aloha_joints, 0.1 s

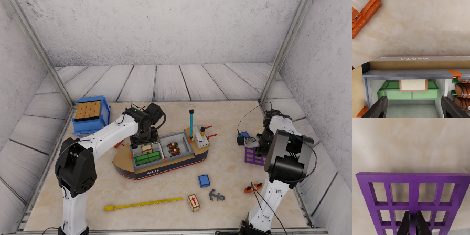R joints -21 116 86 -60 1 -96, 351 -443 43, 0 0 -100, 96 -27 0, 10. L joints -35 117 102 -65 -12 -50, 377 83 114, 27 7 -96, 27 -96 1, 69. Camera -136 -49 865, 66 -1 -75, -2 -100 -1
[-0.616, 2.043, 1.786, -1.131, -0.207, -0.868, 0.74, -0.364, 2.020, 1.500, -1.052, 0.010, -1.679, 0.10]

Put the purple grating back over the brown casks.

[-0.616, 2.043, 1.786, -1.131, -0.207, -0.868, 0.75, -0.359, 2.014, 1.495, -1.060, 0.009, -1.674, 0.00]
